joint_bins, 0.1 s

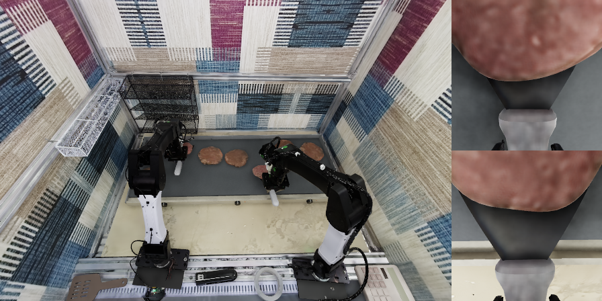R joints 32 105 85 -71 -1 27, 281 -127 102, -5 0 -100, 9 -100 0, 31. L joints 2 119 101 -69 0 -3, 412 317 88, 4 0 -100, 9 -100 1, 31. Camera -133 55 865, 63 4 -77, 7 -100 1

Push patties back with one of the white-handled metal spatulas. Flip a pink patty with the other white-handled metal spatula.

128 128 128 128 128 128 0 128 128 128 128 128 128 0
